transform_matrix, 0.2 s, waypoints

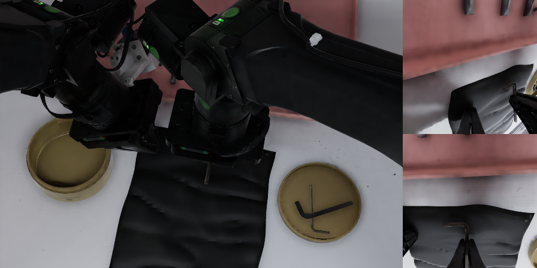R 302 -31 30, 2 4 -100, -19 -98 -5, 3. L 322 40 18, -10 -51 -86, -16 -84 52, 0. Camera 3 1 701, 44 -3 -90, -1 -100 3
right matrix: 0.981 -0.193 0.023 0.302 -0.194 -0.980 0.043 -0.031 0.014 -0.046 -0.999 0.030; gripper: 0.003
left matrix: 0.982 -0.156 -0.104 0.322 -0.187 -0.841 -0.508 0.040 -0.008 0.518 -0.855 0.018; gripper: 0.000

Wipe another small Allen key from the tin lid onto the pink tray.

right matrix: 0.982 -0.187 0.030 0.275 -0.188 -0.980 0.057 -0.028 0.019 -0.062 -0.998 0.016; gripper: 0.000
left matrix: 0.983 -0.152 -0.107 0.321 -0.185 -0.858 -0.479 0.044 -0.019 0.490 -0.871 0.014
